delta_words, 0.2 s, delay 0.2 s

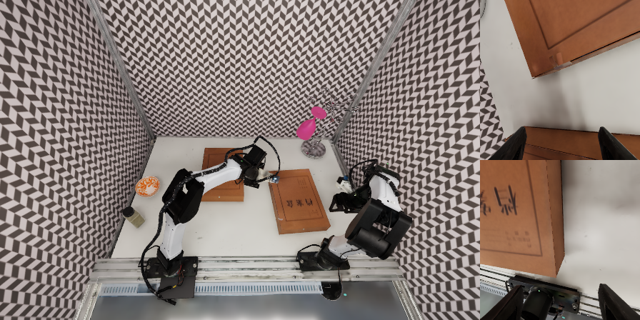R 430 763 357, -27 96 0, 96 27 5, 70. L 102 772 529, 37 84 39, -26 50 -83, 69. Camera 889, 1 78 63, 100 -2 0

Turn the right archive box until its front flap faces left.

R up 3 near 3 tipaway 0 open 1 L right 3 up 12 tipright 2 open 1
